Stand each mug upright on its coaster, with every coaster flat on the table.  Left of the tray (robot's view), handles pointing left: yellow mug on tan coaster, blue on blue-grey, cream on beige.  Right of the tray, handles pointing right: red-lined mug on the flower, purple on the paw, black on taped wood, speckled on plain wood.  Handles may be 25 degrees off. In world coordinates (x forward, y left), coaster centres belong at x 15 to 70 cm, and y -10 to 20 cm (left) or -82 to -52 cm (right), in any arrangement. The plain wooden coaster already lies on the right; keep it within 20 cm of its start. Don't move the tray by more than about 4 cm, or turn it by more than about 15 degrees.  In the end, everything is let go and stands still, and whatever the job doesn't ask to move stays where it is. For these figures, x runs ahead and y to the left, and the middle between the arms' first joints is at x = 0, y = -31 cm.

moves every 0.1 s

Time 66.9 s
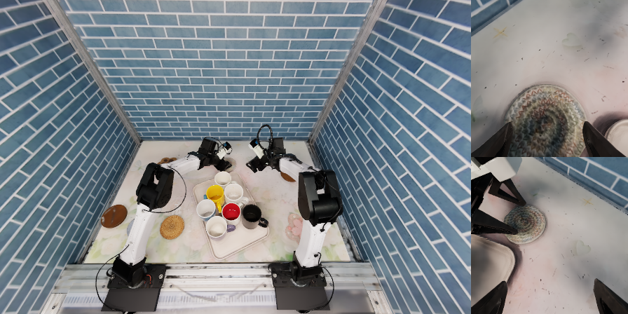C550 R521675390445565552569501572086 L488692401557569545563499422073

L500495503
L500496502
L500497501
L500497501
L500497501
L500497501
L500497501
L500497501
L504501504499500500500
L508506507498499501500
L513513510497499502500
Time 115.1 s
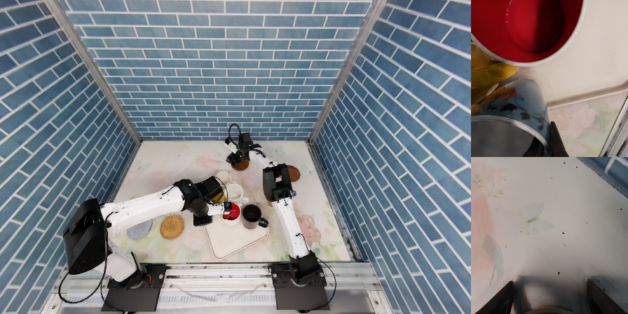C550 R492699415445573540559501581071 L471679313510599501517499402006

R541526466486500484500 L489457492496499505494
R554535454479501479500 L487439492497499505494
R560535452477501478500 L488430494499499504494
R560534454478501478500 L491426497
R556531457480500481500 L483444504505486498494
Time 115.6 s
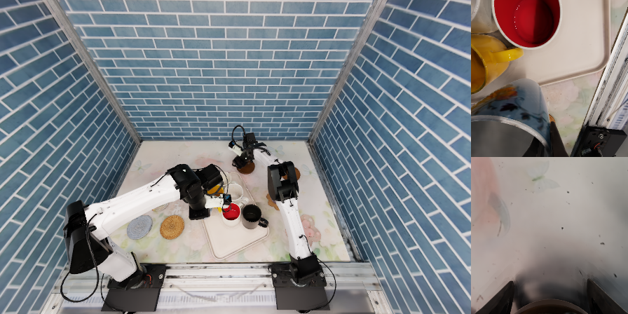C550 R502699407453582533557500582071 L470660312507600497519496402006

R553528459482500482500 L474464509508472495494
R552526460483500483500 L456491510508462494494
R551525460484500484500 L446503513510457493494
R551523461485500485500 L438509511510457495494
R550522462486499487500 L438510511509459497494
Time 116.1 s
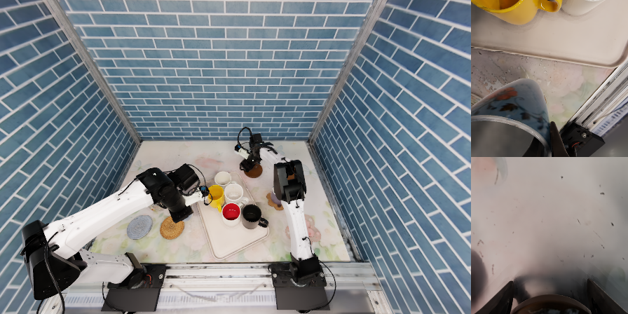C550 R513700400460588527555500583071 L450662310508600502560496420006

R549520464488499488500 L437508511509460498494
R547519465489499490500 L435508511508461499494
R546518465490499491500 L434507510508462500494
R544517467491499491500 L432506509508464501494
R535511475495498495500 L432504506507466502494
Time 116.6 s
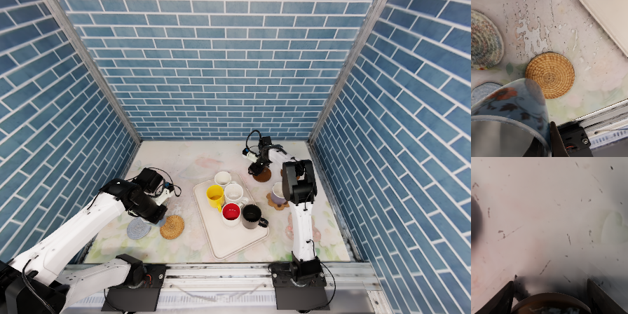C550 R525700393463590524554500584071 L423669310506600506593497463006

R526506483498498498500 L431503504506467503494
R517502490500498500500 L439504505507472503494
R510498494501498501500 L447505506507477503494
R509500494499499499500 L466508507507487503494
R511502491497500498500 L481508509507494503494
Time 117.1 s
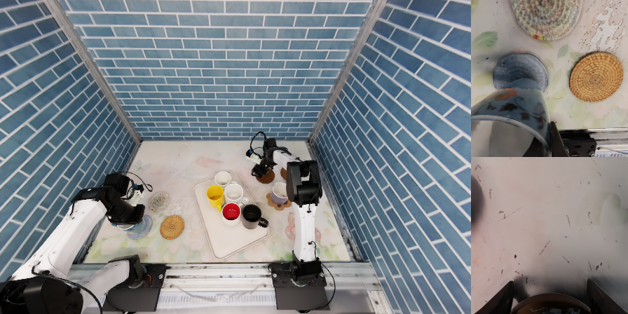C550 R528700391461589525553500584071 L403674308503600507600497502006

R509500491495501497500 L491504506505499503494
R508498490494501498500 L494499503503500503494
R508490490494501498500 L495495504504501503494
R508481490494500497500 L495495504504501503494
R507472488494501497500 L495495504504501503494
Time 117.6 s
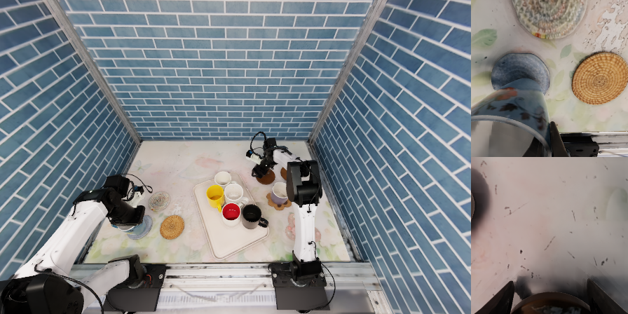C550 R529699389462590521553503584071 L402675308503600507600497502006

R507465487495501497500 L495495504504501503494
R505451471496504494496 L495495504504501503494
R503439456496507492500 L495495504504501503494
R498435436495509489490 L496495504504501503494
R490440422492509487492 L496496504503500502494
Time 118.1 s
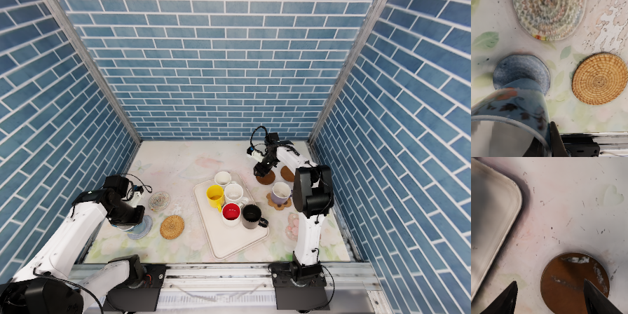C550 R529683379466592520558503582065 L402675308502600508600498501006

R485452414488508484486 L496498503
R487461411485509482490 L497499503
R486469412484510481486 L498499502
R485473413485511481490 L499499502
R474484419489512485489
